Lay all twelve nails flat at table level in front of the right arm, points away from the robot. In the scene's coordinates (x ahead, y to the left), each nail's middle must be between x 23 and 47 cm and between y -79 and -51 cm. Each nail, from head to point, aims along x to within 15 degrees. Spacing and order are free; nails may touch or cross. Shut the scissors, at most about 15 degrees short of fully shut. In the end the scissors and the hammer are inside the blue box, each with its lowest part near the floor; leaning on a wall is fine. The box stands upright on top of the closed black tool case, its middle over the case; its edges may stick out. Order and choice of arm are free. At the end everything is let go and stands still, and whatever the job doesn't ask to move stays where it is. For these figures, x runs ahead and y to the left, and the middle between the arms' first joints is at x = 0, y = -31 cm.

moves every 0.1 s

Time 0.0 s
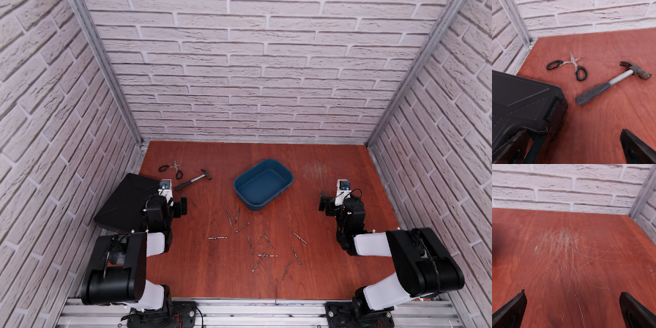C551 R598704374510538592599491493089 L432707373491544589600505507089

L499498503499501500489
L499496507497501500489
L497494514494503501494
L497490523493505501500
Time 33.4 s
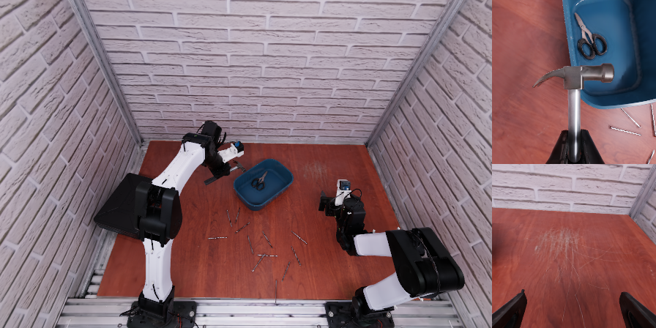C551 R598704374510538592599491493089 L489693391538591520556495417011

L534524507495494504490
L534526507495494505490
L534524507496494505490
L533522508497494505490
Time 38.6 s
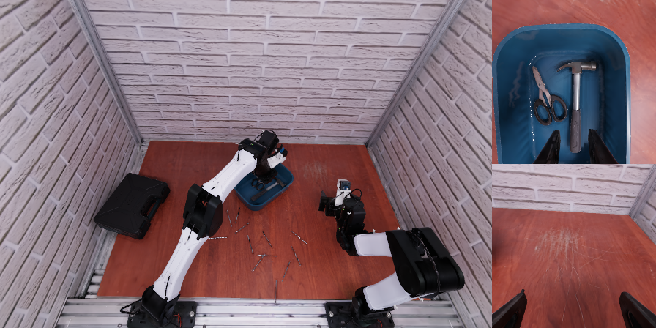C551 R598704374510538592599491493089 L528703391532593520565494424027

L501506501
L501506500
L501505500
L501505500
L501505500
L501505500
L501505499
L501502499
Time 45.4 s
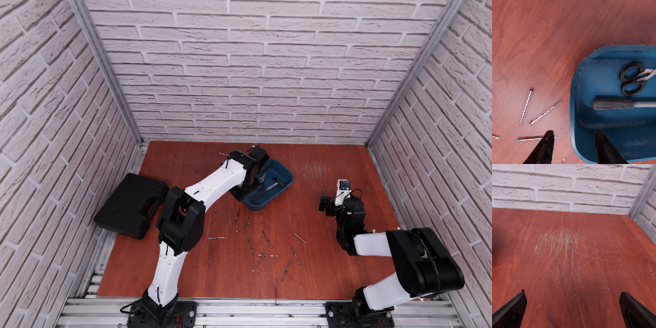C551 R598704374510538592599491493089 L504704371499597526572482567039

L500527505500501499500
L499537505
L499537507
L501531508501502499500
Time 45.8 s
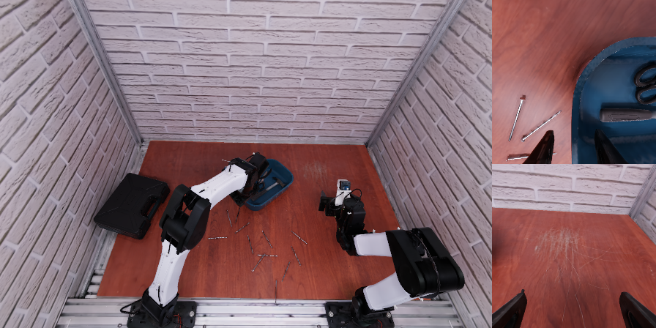C551 R598704374510538592599491493089 L504714371499597525573484567039

L501521509
L499515508
L498510507501501499475
L497508504500501499475
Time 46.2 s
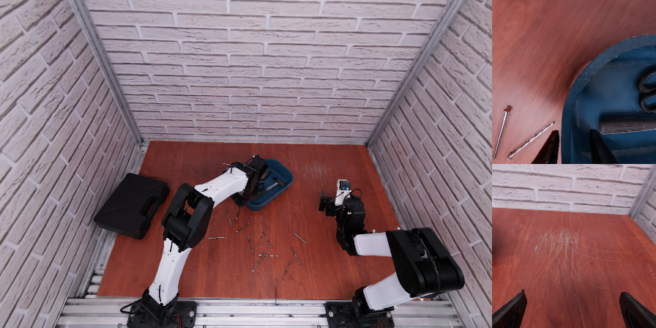C551 R598704374510538592599491493089 L505718373500596526573482566029

L496505502499501500471
L496502500499501500485
L497502500
L497502500
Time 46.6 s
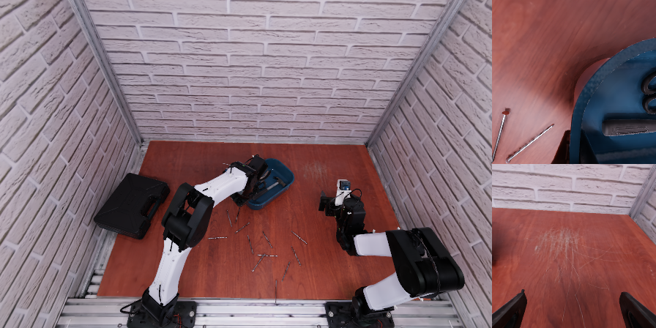C551 R598704374510538592599491493089 L505718374500596526573482565004

L497496499
L497489499
L497477499
L497465499
L498468501
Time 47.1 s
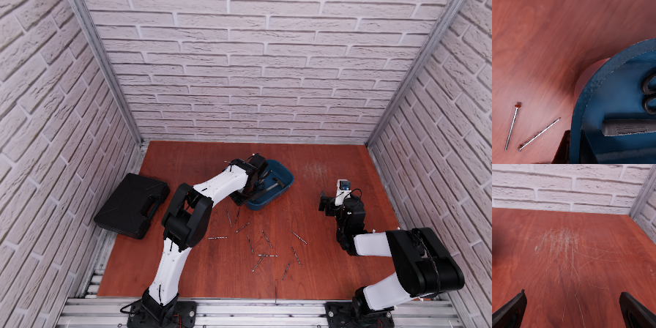C551 R598704374510538592599491493089 L504716372498597523574486566004

L500474504
L502481506504500497497
L503483508505499496497
L504482510505499495497
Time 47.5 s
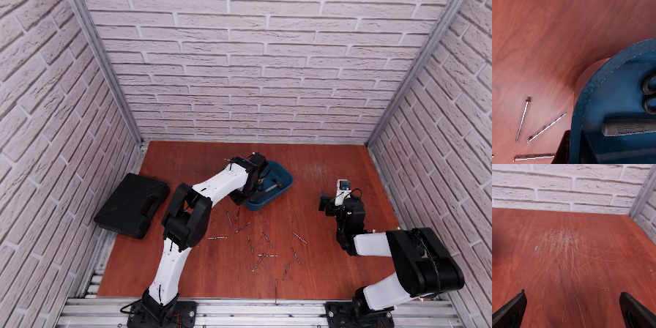C551 R598704374510538592599491493089 L503714371496598520575489566004

L505482510505499495497
L505483510505500496497
L504484509505499496497
L503488507504499496497
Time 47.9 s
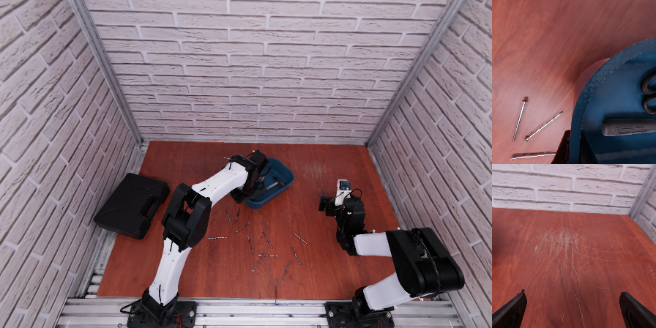C551 R598704374510538592599491493089 L503712372498598522574487566004

L502490505503500497497
L502490504503500497497
L502492503503500498497
L502495502
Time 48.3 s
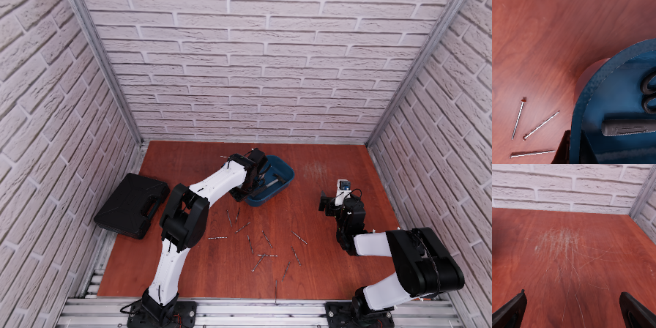C551 R598704374510538592599491493089 L504710373500597524574484566004

hold
L500503499
L499504498
L500504498
L499503498
L500503498
L500504498
L499503498
L499503498
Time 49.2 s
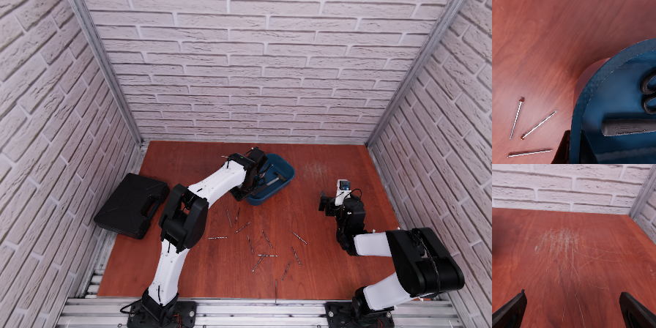C551 R598704374510538592599491493089 L504709374501597525574482565004

L499503498
L500502499
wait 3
L494497498500499500497
L489492497500497500497
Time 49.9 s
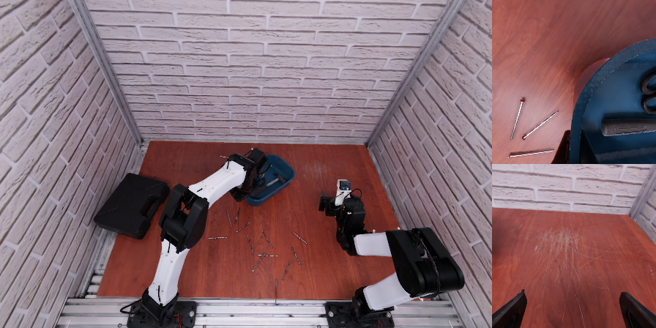C551 R598704374510538592599491493089 L504709373500597525574483565004

L480485493500495500497
L473476493501492500497
L466468491501489500497
L463465491501488500497
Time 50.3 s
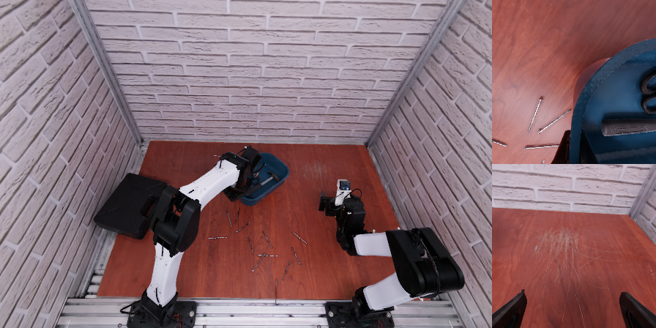C551 R598704374510538592599491493089 L497704371499597525570483569004

L461469488500487500497
L459473485499488501497
L456479483498488502497
L456482483498488502497
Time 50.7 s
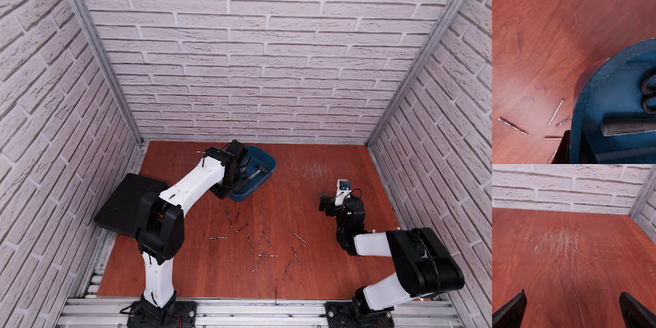C551 R598704374510538592599491493089 L487696369498597526563481576004

L454487483499487502497
L454491483499487501497
L454495484499488501497
L455497485499488501497
